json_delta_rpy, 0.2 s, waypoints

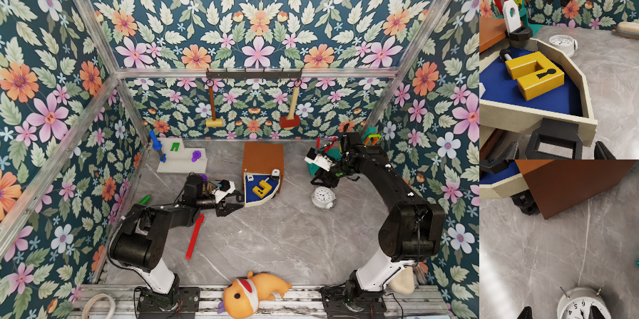R 378 -224 171, 25 46 -85, 86 -52 -3, 39. L 312 76 126, 21 -95 -24, -98 -21 0, 55. Camera -119 66 889, 64 1 -77, 0 -100 -1

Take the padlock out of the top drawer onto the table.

{"right": {"position": {"x": -14.3, "y": 37.4, "z": 6.1}, "rotation": {"roll": -4.6, "pitch": 5.0, "yaw": -4.6}, "grip": 0.43}, "left": {"position": {"x": -2.1, "y": 21.6, "z": 6.9}, "rotation": {"roll": -0.1, "pitch": 0.1, "yaw": 0.6}, "grip": 0.60}}
